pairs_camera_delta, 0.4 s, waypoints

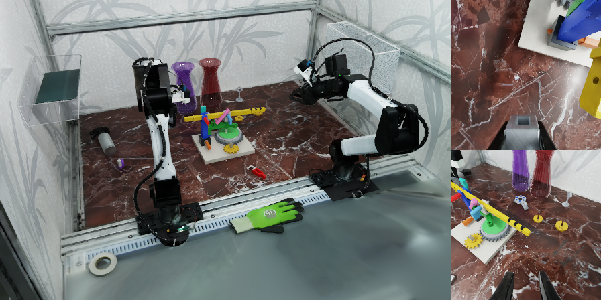R 250 -199 1340, -72 7 69, 58 -49 66, 25. L -204 -103 1381, 24 66 71, 59 47 -65, 26. Camera 861, 0 -80 -60

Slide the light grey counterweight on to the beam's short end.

R: position x=-1 y=+0 z=+0 rotation rx=-0.5 ry=+0.1 rz=-0.4 grip=+1 | L: position x=+21 y=-9 z=-28 rotation rx=+4.6 ry=+14.0 rz=+3.0 grip=-26
